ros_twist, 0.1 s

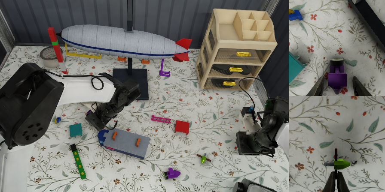R 183 -369 46, 26 -2 -96, -4 -100 1, 3. L 319 127 19, 29 42 -86, 83 -55 2, 46. Camera -122 2 696, 63 -6 -78, -4 -100 5

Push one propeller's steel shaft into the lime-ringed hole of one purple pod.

right_twist: {linear: {x: 0.000, y: 0.000, z: 0.000}, angular: {x: 0.00, y: 0.00, z: 0.00}}
right_gripper: {position: 0.000}
left_twist: {linear: {x: 0.000, y: 0.000, z: 0.000}, angular: {x: 0.00, y: 0.00, z: 0.00}}
left_gripper: {position: 0.042}
